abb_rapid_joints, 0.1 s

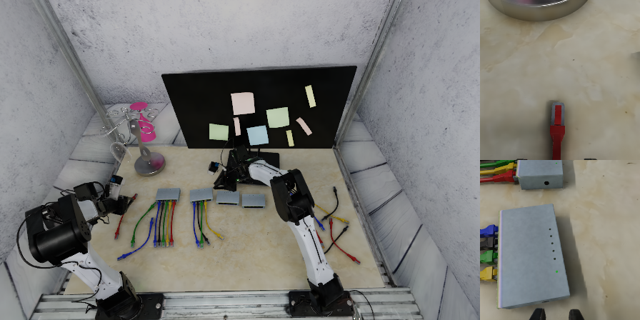R joints 28 139 107 -28 -44 -48, 447 51 54, 2 78 -62, 100 -4 -1, 14. L joints 30 103 48 2 32 34, 389 432 43, 71 -20 -68, -26 -97 2, 33. Camera -146 -47 877, 67 -1 -74, -1 -100 -1
T_ROB_R: MoveAbsJ [27.5,139.3,107.2,-27.8,-44.2,-48.4], vmax, fine, tool0;
T_ROB_R: g_MoveTo 14.3;
T_ROB_L: MoveAbsJ [30.2,103.4,47.7,2.2,32.0,33.5], vmax, fine, tool0;
T_ROB_L: g_MoveTo 33.2;

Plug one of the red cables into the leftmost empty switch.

T_ROB_R: g_MoveTo 14.2;
T_ROB_L: MoveAbsJ [30.3,102.9,47.1,2.6,31.9,33.6], vmax, fine, tool0;
T_ROB_L: g_MoveTo 34.0;
